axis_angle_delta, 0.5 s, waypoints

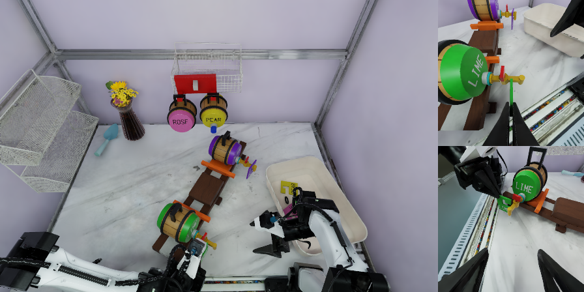R 125 -172 137, 0 87 -50, 100 0 -1, 74. L 70 4 122, 71 -37 -59, -48 -88 -2, 5. Camera -126 -55 884, 64 -1 -77, -2 -100 0

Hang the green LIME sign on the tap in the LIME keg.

right position: 0.0 0.0 0.0; rotation: -0.14 -0.98 0.12 0.1; gripper: 7.5
left position: -0.1 -0.4 0.4; rotation: -0.83 0.52 -0.21 1.4; gripper: 0.0
